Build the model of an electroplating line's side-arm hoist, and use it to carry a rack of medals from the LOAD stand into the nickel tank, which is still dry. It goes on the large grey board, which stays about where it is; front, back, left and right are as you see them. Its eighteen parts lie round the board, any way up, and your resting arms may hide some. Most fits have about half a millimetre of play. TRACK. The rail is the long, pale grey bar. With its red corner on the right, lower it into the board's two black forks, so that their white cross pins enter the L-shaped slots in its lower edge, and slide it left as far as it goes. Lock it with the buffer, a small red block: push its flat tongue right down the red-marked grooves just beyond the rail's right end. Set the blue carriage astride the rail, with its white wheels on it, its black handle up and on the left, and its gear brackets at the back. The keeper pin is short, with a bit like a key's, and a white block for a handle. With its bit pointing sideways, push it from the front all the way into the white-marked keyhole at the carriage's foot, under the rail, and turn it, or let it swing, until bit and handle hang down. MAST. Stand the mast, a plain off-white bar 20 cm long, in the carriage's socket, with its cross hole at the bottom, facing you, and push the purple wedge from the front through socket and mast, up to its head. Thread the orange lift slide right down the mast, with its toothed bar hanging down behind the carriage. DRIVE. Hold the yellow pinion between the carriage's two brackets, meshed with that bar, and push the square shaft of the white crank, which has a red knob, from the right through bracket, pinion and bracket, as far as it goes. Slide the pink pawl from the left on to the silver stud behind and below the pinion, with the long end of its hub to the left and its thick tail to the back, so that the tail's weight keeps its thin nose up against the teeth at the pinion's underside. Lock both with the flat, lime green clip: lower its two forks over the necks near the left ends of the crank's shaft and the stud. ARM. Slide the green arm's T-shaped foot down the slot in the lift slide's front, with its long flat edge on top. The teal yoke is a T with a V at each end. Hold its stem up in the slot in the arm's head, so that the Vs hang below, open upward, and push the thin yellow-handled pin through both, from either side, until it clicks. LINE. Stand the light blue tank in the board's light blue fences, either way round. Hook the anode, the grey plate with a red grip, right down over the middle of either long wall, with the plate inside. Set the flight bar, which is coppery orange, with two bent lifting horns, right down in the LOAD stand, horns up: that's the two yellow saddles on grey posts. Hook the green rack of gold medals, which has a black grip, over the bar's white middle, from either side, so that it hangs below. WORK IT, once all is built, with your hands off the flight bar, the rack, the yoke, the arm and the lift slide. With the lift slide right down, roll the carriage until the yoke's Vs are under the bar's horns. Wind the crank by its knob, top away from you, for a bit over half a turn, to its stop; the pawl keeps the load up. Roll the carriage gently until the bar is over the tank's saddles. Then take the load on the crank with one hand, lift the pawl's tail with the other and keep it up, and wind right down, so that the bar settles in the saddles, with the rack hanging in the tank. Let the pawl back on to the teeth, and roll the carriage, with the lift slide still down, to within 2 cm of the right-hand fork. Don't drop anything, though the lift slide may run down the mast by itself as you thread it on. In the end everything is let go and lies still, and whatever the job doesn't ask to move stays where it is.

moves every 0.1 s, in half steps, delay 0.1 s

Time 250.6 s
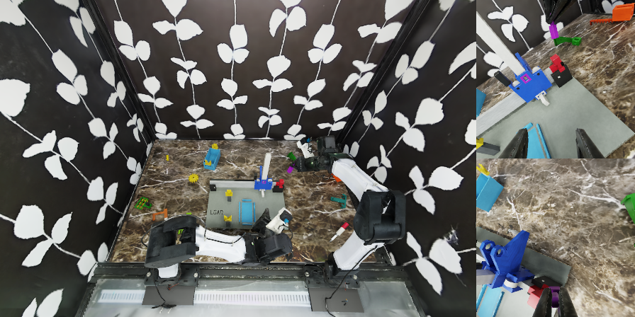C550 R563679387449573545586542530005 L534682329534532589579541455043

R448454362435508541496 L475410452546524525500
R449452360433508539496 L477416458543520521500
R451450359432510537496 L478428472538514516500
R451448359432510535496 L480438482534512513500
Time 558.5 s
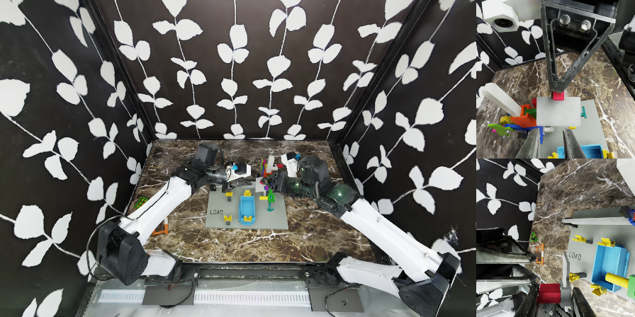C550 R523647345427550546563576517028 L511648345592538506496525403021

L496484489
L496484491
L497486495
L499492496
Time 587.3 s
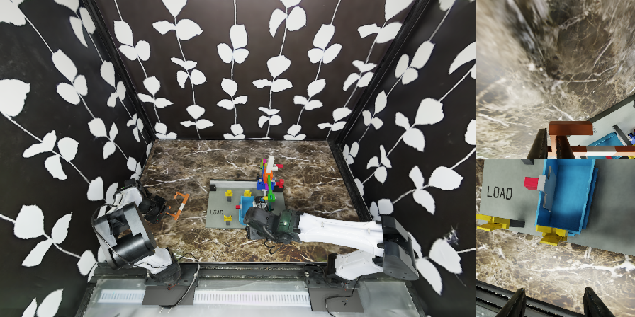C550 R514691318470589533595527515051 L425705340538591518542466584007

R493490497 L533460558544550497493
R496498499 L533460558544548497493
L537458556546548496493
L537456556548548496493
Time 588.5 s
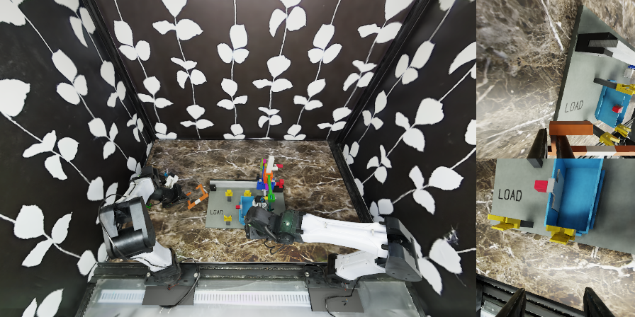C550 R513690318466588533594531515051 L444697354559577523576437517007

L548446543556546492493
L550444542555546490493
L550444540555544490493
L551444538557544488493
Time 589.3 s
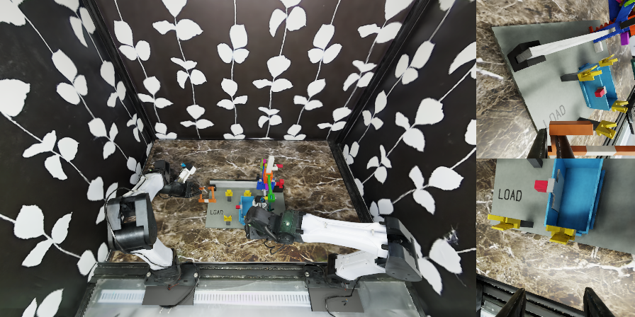C550 R513690318466588533594531515051 L459691359574565520567436463007

L553440527560542483493
L555440525560542483493
L555440525559540481493
L554442521561540481493
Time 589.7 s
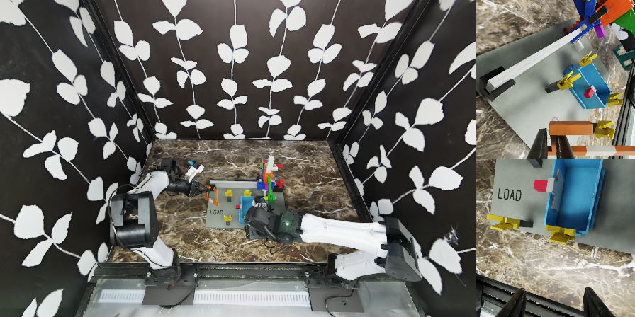C550 R513690318466588533594531515051 L467688360580557517554442438007

L553440519561540479493
L553442517561540479493
L554442515560538477493
L554444513562538476493
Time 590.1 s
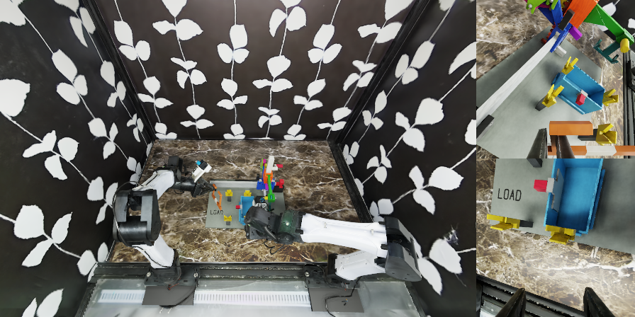C550 R513690318466588533594531515051 L474685360586549511537454419007

L553446509562538474493
L553450507562538472493
L548454506560534473493
L546456504555532472493
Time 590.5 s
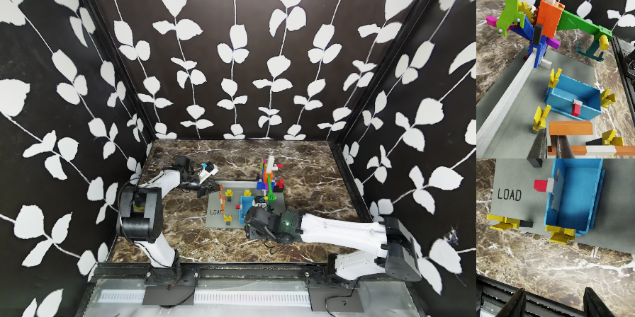C550 R513690318466588533594531515051 L482684359591541505518470406007

L530458508544522476493
L526468505538520477493
L521472504535516480493
L521474502531514481493
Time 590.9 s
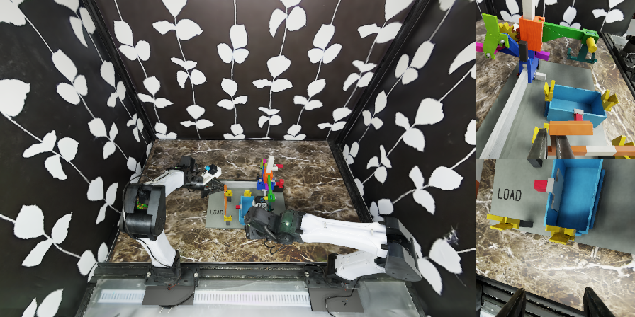C550 R513690318466588533594531515051 L486683358594535501507485401007

L516480499525512482493
L512486499519510484493
L510490500517508484493
L510492498515508486493
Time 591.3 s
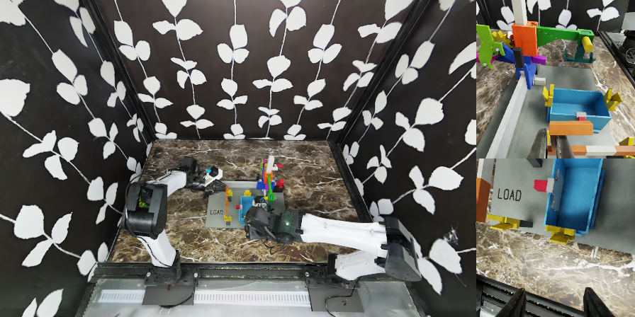C550 R513690318466588533594531515051 L488684358595532499502492400007

L508488498515508486493
L506480501515506486493
L506476501514506487493
L506474501512506487493
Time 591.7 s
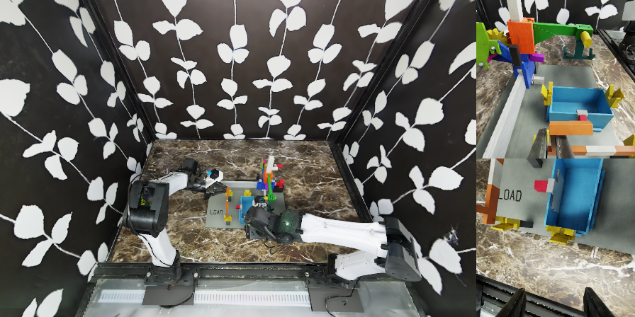C550 R513690318466588533594531515051 L489686358595531499501494400007

L504474501510504488493
L504474501510504488493
L505476503508504490493
L502482502507502492493
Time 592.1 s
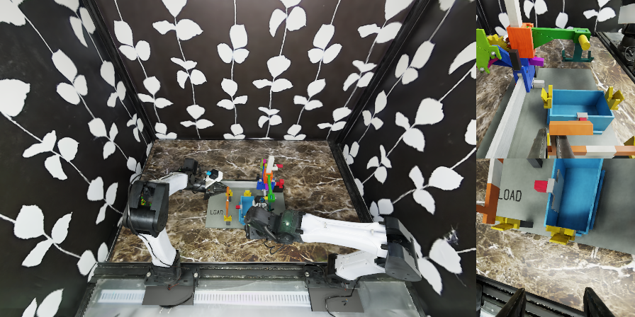C550 R513690318466588533594531515051 L489685358596528498499496400007

L502486502505502495493
L500490502
L500494502
L498494502
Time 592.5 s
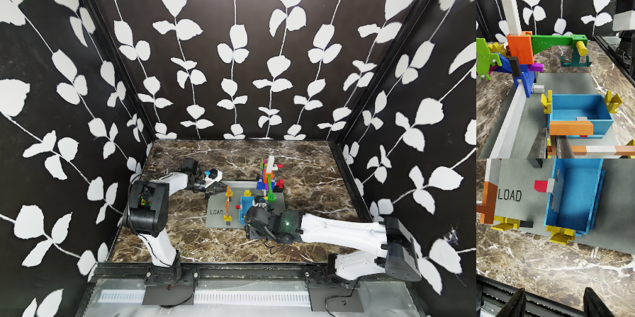C550 R513690318466588533594531515051 L490684357597525498498498400007

L498496502
L498496502
L499496504
L499496504
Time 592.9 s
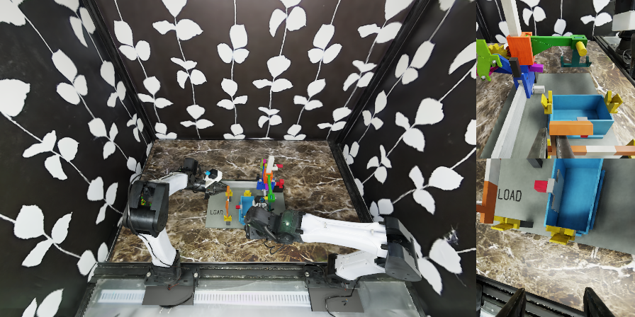C550 R513690318466588533594531515051 L490683358597525498498499400007

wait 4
L500506498
L500510498500498502493
L500510500
L500510498
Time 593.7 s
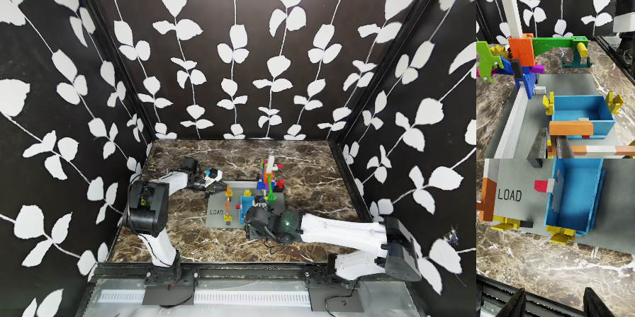C550 R513690318466588533594531515051 L490683358597525498498500400007

L499510496
L499512494
L499512494
L499512494
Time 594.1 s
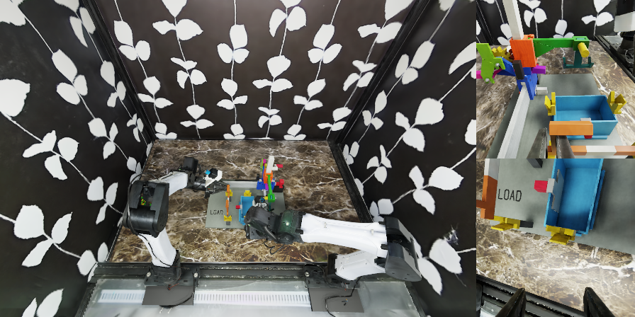C550 R513690318466588533594531515051 L490683358597525498498501400007

L499508496
L500506498
hold
hold
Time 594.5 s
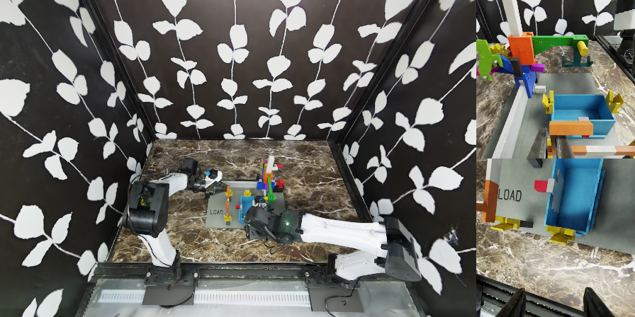C550 R513690318466588533594531515051 L490684358597525499499500400007

hold
hold
hold
hold
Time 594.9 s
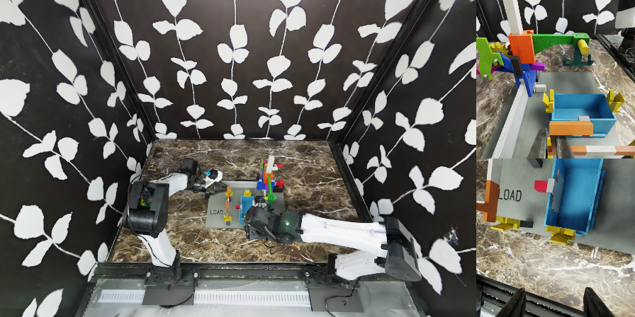C550 R513690318466588533594531515051 L490684358597526499499500400007

L500502500
L500506500
L500508500
L500510500
L500512500
L500514502
L500516502
L500516502
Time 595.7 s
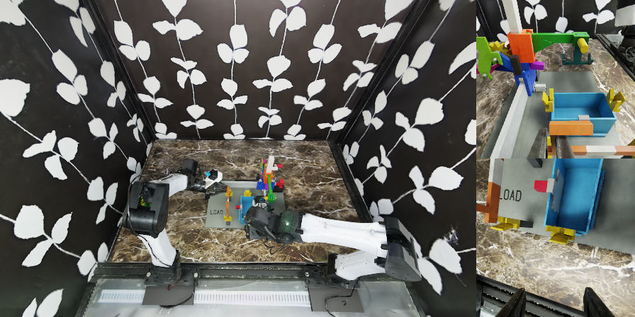C550 R513690318466588533594531515051 L489685358597526499499500400007

L500520502
L500522502
L502522502
L502524502
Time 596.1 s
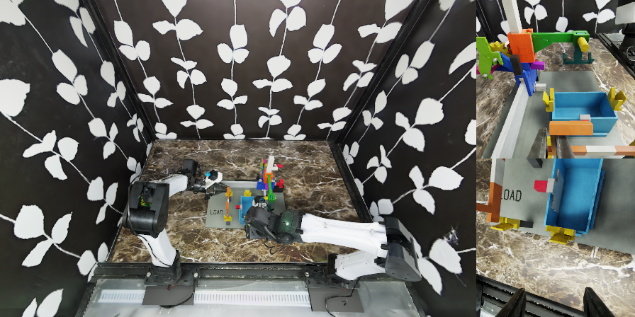C550 R513690318466588533594531515051 L490685358597526499499501400007

L500524502
L500526502
L500526502
L500526502
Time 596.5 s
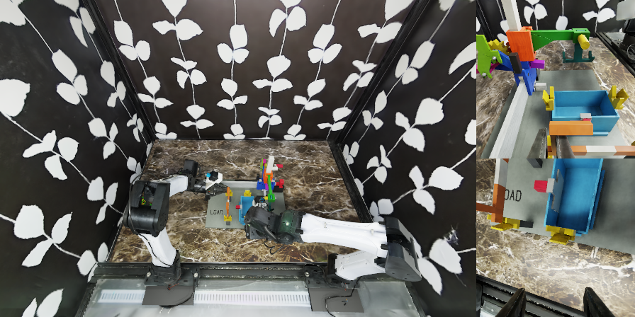C550 R513690318466588533594531515051 L490686358597526499499502400007

L500526502
L500524502
L500522502
L500520502
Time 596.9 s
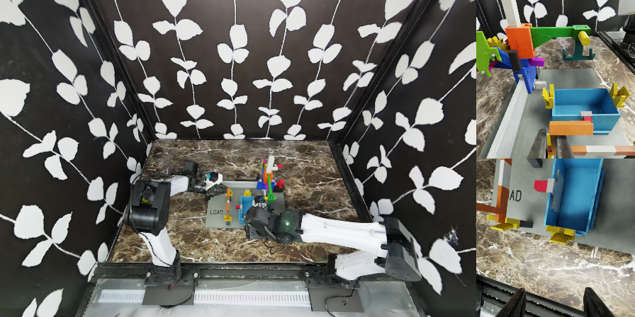C550 R513690318466588533594531515051 L490688358597526499499502400007

L500518500
L500518500
L500518500
L500514500
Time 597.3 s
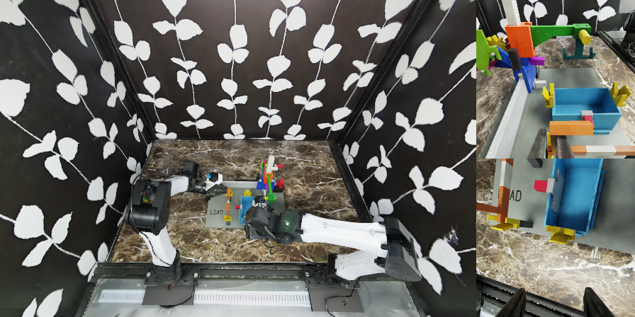C550 R513690318466588533594531515051 L490689358597526499499501400007

L500510500
L500504500
hold
hold
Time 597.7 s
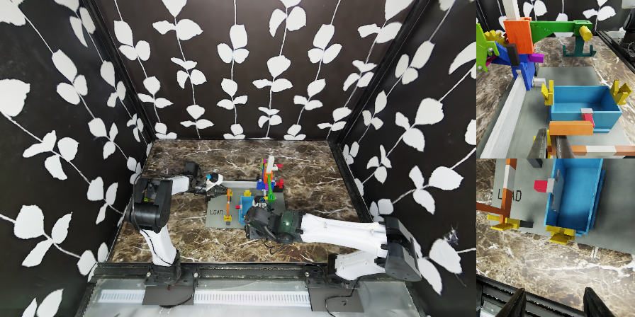C550 R513690318466588533594531515051 L490690358597526499499500400007

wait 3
L498498500500500500524
L498498500500500500524
L498498500498500500518
hold
hold
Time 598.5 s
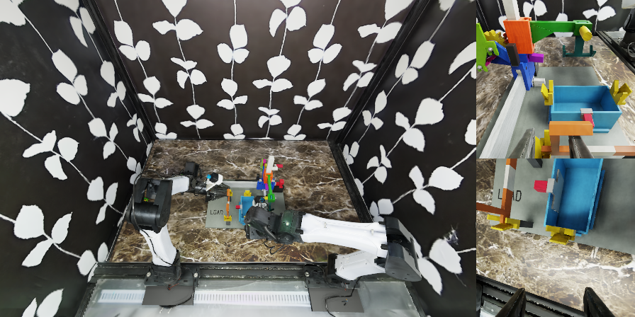C550 R513690318466588533594531515051 L490690358597526499499499400030

hold
L493496504
L485494505
L477492505
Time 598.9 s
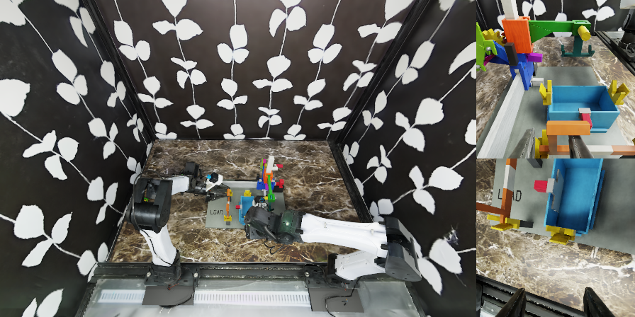C550 R513690318466588533594531515051 L490690357596526498498499400030

L470492502
L469492499
L472490494500500498500
L476492493
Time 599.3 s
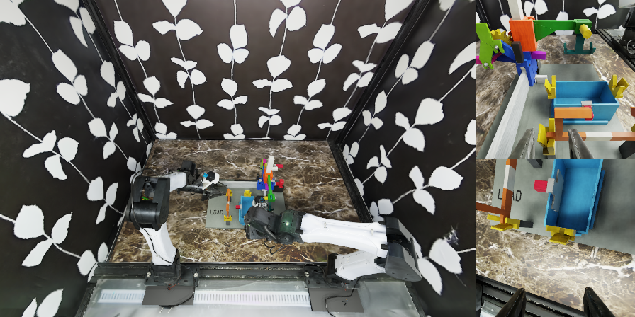C550 R513690318466588533594531515051 L485689359596527499499500400030

L480492492
L481490496
L481490496
L481490496
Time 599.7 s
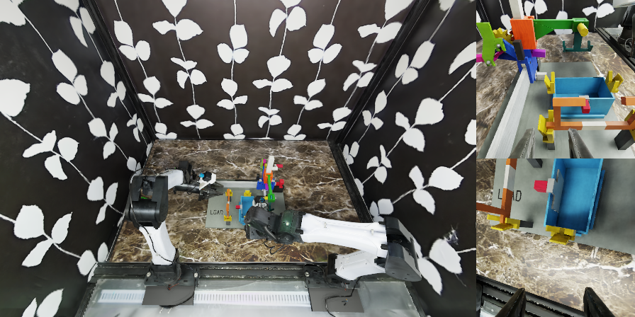C550 R513690318466588533594531515051 L482688359596528499499501400030

L487492495495498495500
L495492495495500495500
L499494496495500495500
L499494496
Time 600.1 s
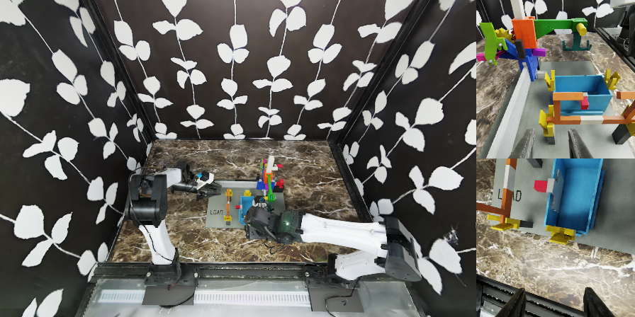C550 R513690318466588533594531515051 L480688358596528499498501400030

L500494498
L500492500
L500492500
L498494502
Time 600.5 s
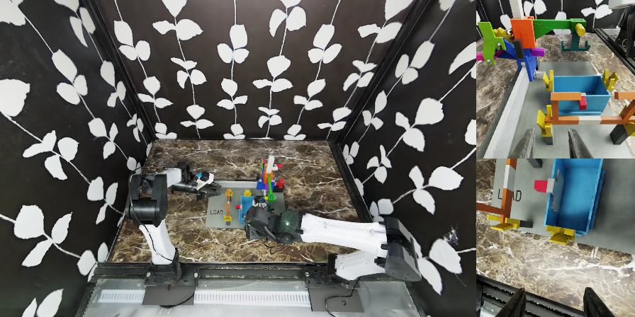C550 R513690318466588533594531515051 L480688358596527498498500400030

L498494500
hold
hold
hold
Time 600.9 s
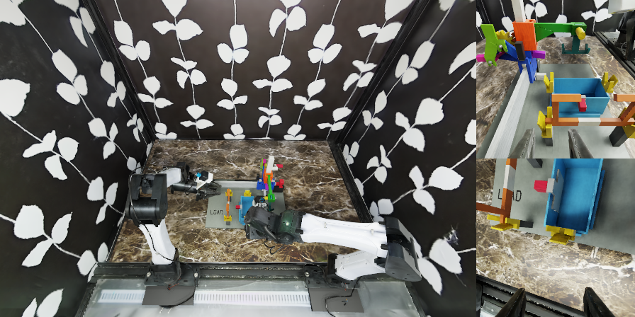C550 R513690318466588533594531515051 L480687358597525498499499400030

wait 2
L493490506505498503507
L486482511506498507507
L474480512500494518500
L467484509494492528500
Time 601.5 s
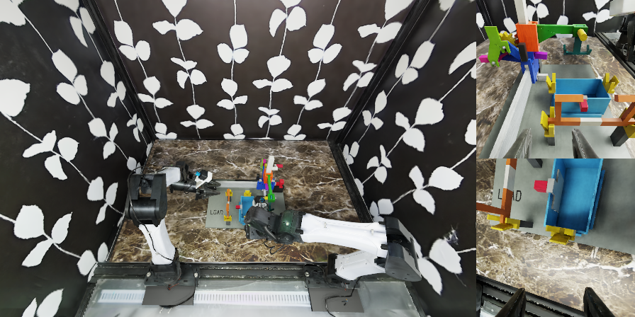C550 R513690318466588533594531515051 L479686360597526500500499400036

L461500498480488541500
L458512493469484548500
L455524489460478552500
L453534490457472554500
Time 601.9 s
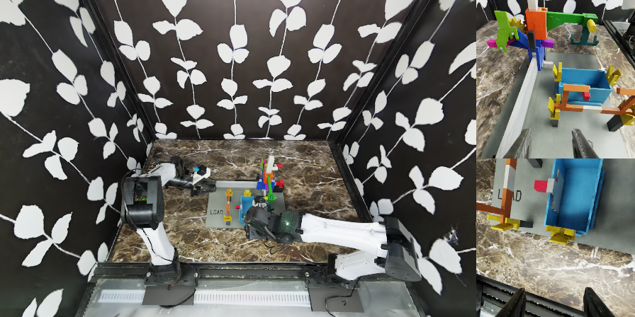C550 R513690318466588533594531515051 L474685361592540503506493400036

L449538491457466554500
L445538493457462554500
L442538496460456552500
L440540497460452550500
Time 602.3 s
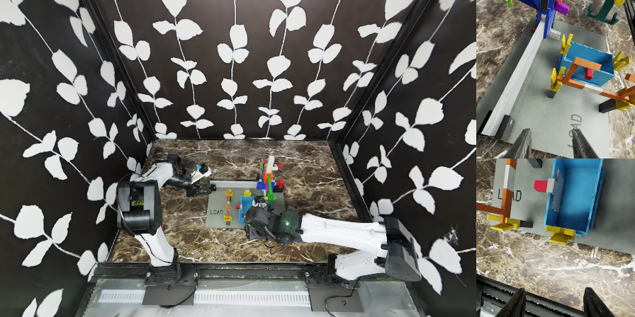C550 R513690318466588533594531515051 L468689360580560504523476406036

L438538497463448549500
L436538499467446548500
L435536502471444547500
L431532505475440546500
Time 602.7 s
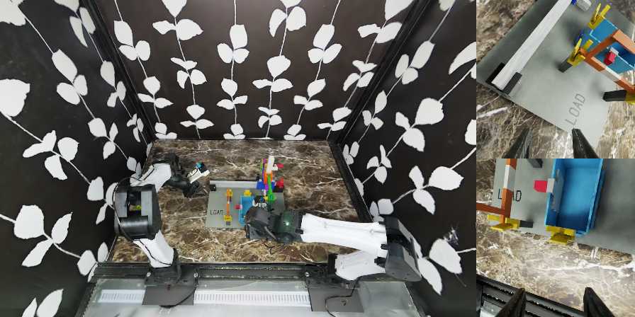C550 R513690318466588533594531515051 L461693360565576507548466419036

L430530507479438543500
L428526507483436543500
L426522510487434542500
L425518512488432541500
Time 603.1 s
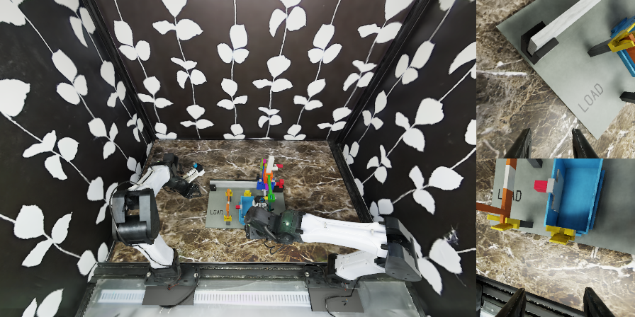C550 R513690318466588533594531515051 L453697360548587511573468439036

L423514513494430540500
L421512513496428540500
L421508513500426537500
L419502515504426536500
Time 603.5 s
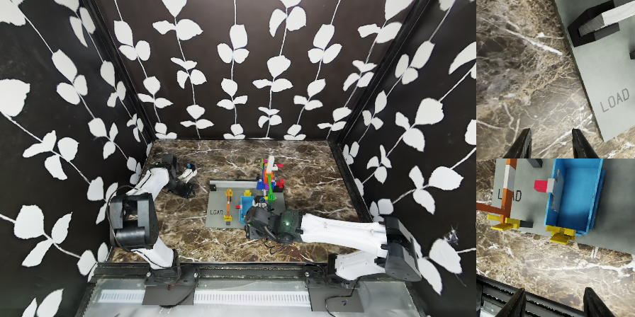C550 R513690318466588533594531515051 L445700360529594515591477466036

L419500515508424535500
L419496513510424535500
L419494511513424534500
L417490512517424533500
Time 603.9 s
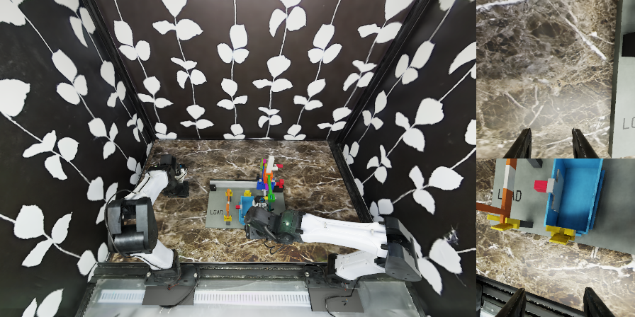C550 R513690318466588533594531515051 L437700360511597520599489497036

L416486510519424533500
L417482512523424532500
L416482510525424531500
L415480506527424531500
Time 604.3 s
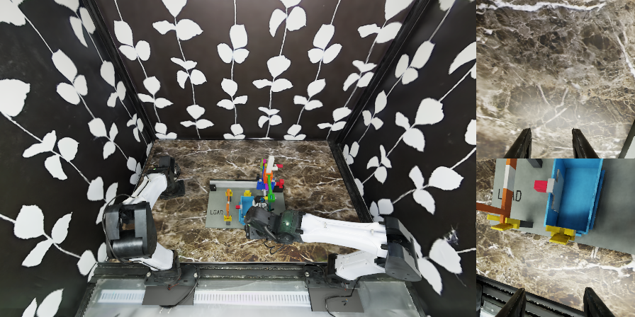C550 R513690318466588533594531515051 L428700360493597524596499528036

L415478504530424532500
L415474504533424532500
L416474500535424531500
L416472498537424531500
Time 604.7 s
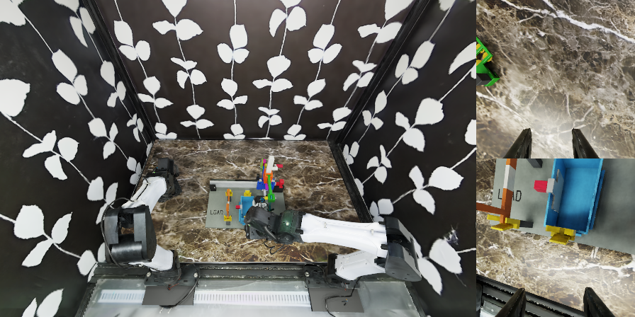C550 R513690318466588533594531515051 L420700359476593527582505556036

L417474493538424533500
L416476491540426532500
L419482487538430533500
L422484482535434531500
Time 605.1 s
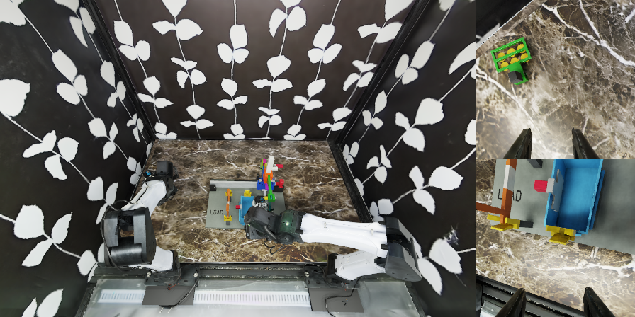C550 R513690318466588533594531515051 L411700357459588526561505579036

L431492482529444531500
L437502481524452527500
L447508481518462525500
L455512483511472522500
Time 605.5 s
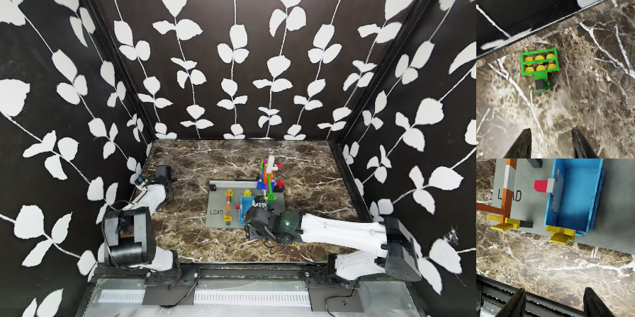C550 R513690318466588533594531515051 L404702354448582522541501591036

L465504491509480521500
L471494496508484519500
L473488498510486518500
L475488497508488517500
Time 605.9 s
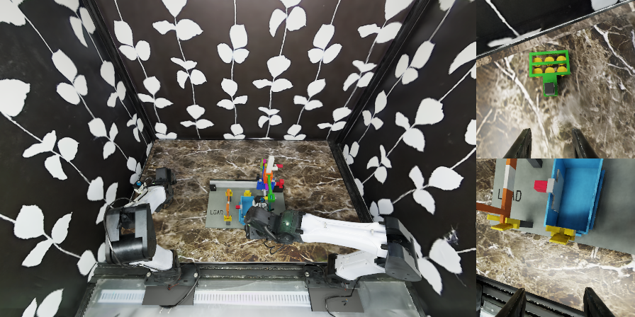C550 R513690318466588533594531515051 L402704353445581520536501593036

L476488495508488517500
L476490495506490517500
L478490494505490515500
L483490498504492511500
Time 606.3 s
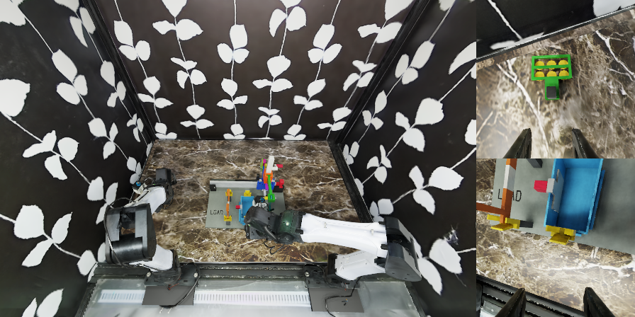C550 R513690318466588533594531515051 L401704353442579520534501594036

L487490499504496507500
L493494497
L498498498
hold
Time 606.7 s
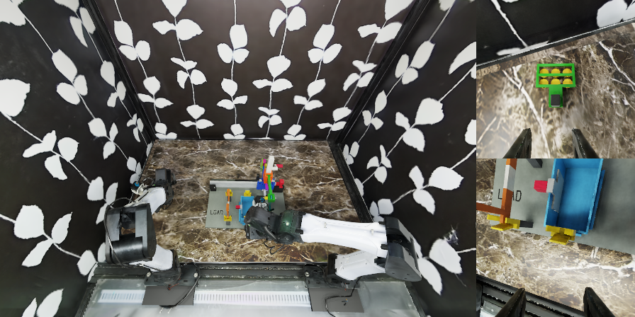C550 R513690318466588533594531515051 L399703353438576520531500595036

hold
hold
hold
hold
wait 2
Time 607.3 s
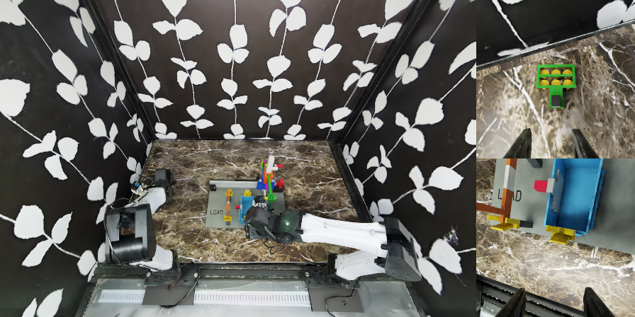C550 R513690318466588533594531515051 L399703353438576520531500595036

hold
L495510503
L487520505
L475534509
L473544510498502500500
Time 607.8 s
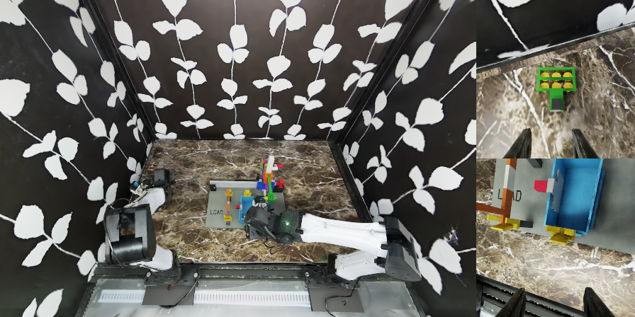C550 R513690318466588533594531515051 L397703353437575520530500595036

L480542512
L485536516
L486528519
L485528516
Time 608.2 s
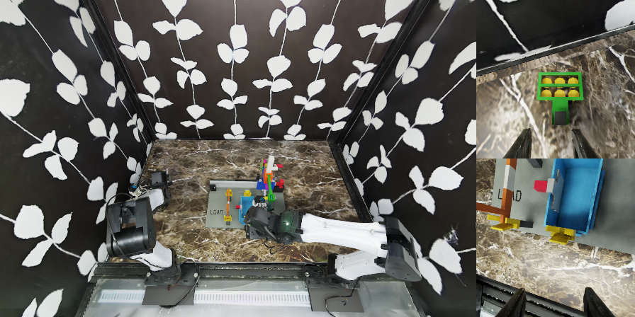C550 R513690318466588533594531515051 L393708353436575519530501595036

L490526512
L492526510
L494526510
L491528508
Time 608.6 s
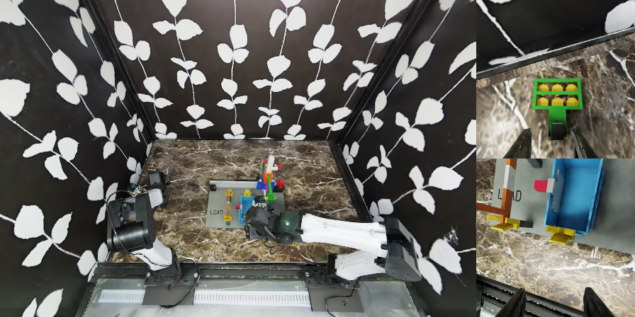C550 R513690318466588533594531515051 L391710355436574520530500595036

L493528508
L495524507
L499520504
L501516504
